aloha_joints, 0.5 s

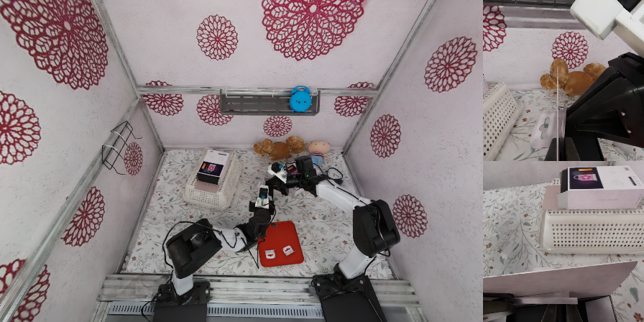R joints 16 98 67 -13 -50 -33, 373 -56 188, 23 86 -45, 96 -27 -4, 7. L joints -60 104 47 54 -47 -4, 330 -31 199, 97 -23 -4, -23 -97 2, 5. Camera -119 87 937, 65 -3 -76, -5 -100 0
[-1.054, 1.823, 0.812, 0.940, -0.829, -0.076, 0.05, 0.283, 1.718, 1.165, -0.223, -0.871, -0.570, 0.07]

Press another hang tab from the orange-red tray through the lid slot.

[-1.058, 1.826, 0.811, 0.915, -0.816, -0.074, 0.00, 0.283, 1.718, 1.165, -0.213, -0.877, -0.570, 0.06]
